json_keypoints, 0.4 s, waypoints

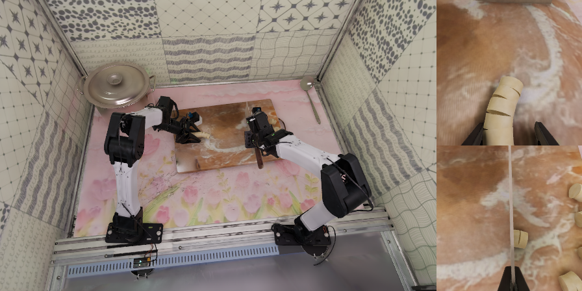R 357 -138 106, 62 6 -78, 11 -99 1, 3. L 399 95 36, -1 -83 -56, -100 -4 8, 46. Camera -185 20 944, 51 -1 -86, 1 -100 2
{"right": {"points": [282.6, -144.7, 199.5, 356.1, -126.0, 105.7, 358.5, -149.0, 105.9]}, "left": {"points": [400.6, 194.3, 103.7, 365.9, 94.1, 38.4, 431.9, 96.4, 33.4]}}

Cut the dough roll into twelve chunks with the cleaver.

{"right": {"points": [286.4, -192.8, 203.1, 359.0, -169.8, 109.8, 362.6, -189.4, 109.9]}, "left": {"points": [415.1, 180.5, 105.1, 374.2, 82.4, 40.5, 439.6, 77.2, 40.4]}}
